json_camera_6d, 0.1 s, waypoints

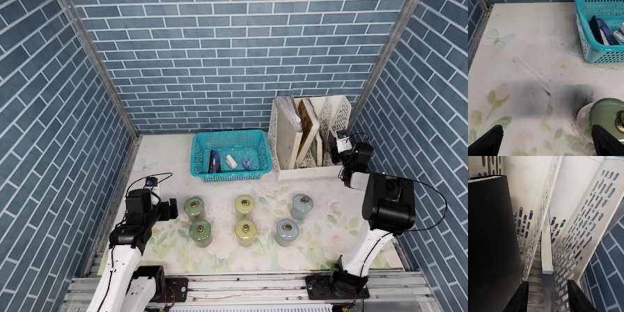R 452 -57 977, -2 -60 80, 94 -29 -19, 41. L -267 170 814, 1 -17 99, 100 -3 -1, 89. Camera 883, -2 -63 -78
{"right": {"position": [0.452, -0.057, 0.977], "rotation": [-0.352, -0.742, -0.570, 0.936, -0.295, -0.195], "gripper": 0.041}, "left": {"position": [-0.267, 0.170, 0.814], "rotation": [-0.030, -0.985, -0.170, 1.000, -0.029, -0.010], "gripper": 0.089}}

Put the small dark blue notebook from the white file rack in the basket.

{"right": {"position": [0.452, -0.066, 0.990], "rotation": [-0.341, -0.746, -0.571, 0.940, -0.284, -0.190], "gripper": 0.040}, "left": {"position": [-0.267, 0.169, 0.814], "rotation": [-0.023, -0.984, -0.178, 1.000, -0.022, -0.006], "gripper": 0.090}}
